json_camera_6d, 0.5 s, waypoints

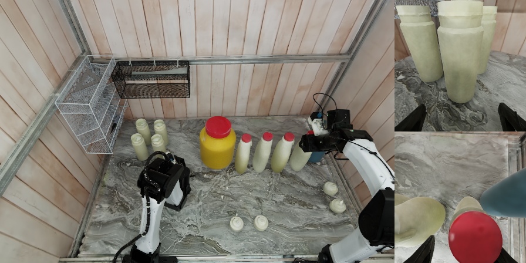R 456 51 888, -4 12 99, 100 -6 5, 65. L -145 143 1026, -49 -54 68, 87 -39 31, 90. Camera 911, -3 -66 -75
{"right": {"position": [0.456, 0.051, 0.888], "rotation": [-0.068, -0.990, 0.121, 0.997, -0.063, 0.050], "gripper": 0.065}, "left": {"position": [-0.145, 0.143, 1.026], "rotation": [-0.102, -0.740, -0.665, 0.866, -0.395, 0.307], "gripper": 0.090}}

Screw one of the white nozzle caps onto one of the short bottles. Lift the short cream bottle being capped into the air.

{"right": {"position": [0.518, 0.109, 0.834], "rotation": [-0.227, -0.911, 0.344, 0.974, -0.212, 0.081], "gripper": 0.065}, "left": {"position": [-0.145, 0.143, 1.026], "rotation": [-0.101, -0.740, -0.664, 0.866, -0.394, 0.307], "gripper": 0.090}}
